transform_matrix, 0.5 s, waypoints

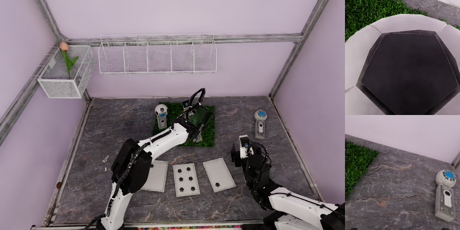R 320 -246 135, 97 -8 -22, -1 -96 29, 73. L 442 -37 136, 71 -9 -69, 13 -96 25, 51. Camera -120 67 878, 64 -1 -77, -2 -100 -1
right matrix: 0.232 -0.015 0.973 0.320 0.277 -0.958 -0.081 -0.246 0.932 0.288 -0.218 0.135; gripper: 0.073
left matrix: 0.687 0.131 0.714 0.442 0.273 -0.958 -0.087 -0.037 0.673 0.255 -0.694 0.136; gripper: 0.051

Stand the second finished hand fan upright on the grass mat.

right matrix: 0.367 -0.131 0.921 0.362 0.080 -0.982 -0.172 -0.302 0.927 0.137 -0.350 0.125; gripper: 0.074
left matrix: 0.380 0.104 0.919 0.486 0.181 -0.983 0.037 0.002 0.907 0.152 -0.393 0.167; gripper: 0.009
